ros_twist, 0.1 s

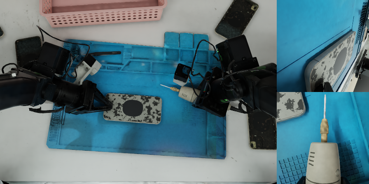R 261 -161 38, 15 38 -91, 93 -37 0, 35. L 243 71 21, -10 -80 -59, -6 -58 81, 0. Camera -5 -6 859, 32 0 -95, 0 -100 0

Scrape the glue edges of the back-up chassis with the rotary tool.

right_twist: {linear: {x: 0.021, y: -0.003, z: -0.022}, angular: {x: 0.12, y: -0.04, z: -0.01}}
right_gripper: {position: 0.000}
left_twist: {linear: {x: 0.000, y: 0.000, z: 0.000}, angular: {x: 0.00, y: 0.00, z: 0.00}}
left_gripper: {position: 0.000}
